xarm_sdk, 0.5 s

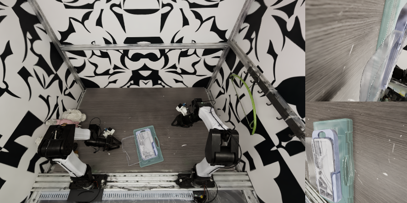R 292 -206 139, 6 66 -75, 20 -75 -64, 39. L 206 164 27, 2 -89 -46, 17 -45 88, 35. Camera -117 -59 889, 62 0 -78, -1 -100 0
right.set_servo_cartesian([291.8, -206.4, 139.3, -139.6, -10.2, 6.2])
right.set_gripper_position(378)
left.set_servo_cartesian([206.1, 164.0, 26.8, 117.7, 8.1, 5.2])
left.set_gripper_position(337)

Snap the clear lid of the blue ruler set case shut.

right.set_servo_cartesian([291.7, -206.3, 139.0, -139.7, -10.2, 6.2])
left.set_servo_cartesian([216.6, 137.3, 35.1, 118.0, 5.0, 5.7])
left.set_gripper_position(342)
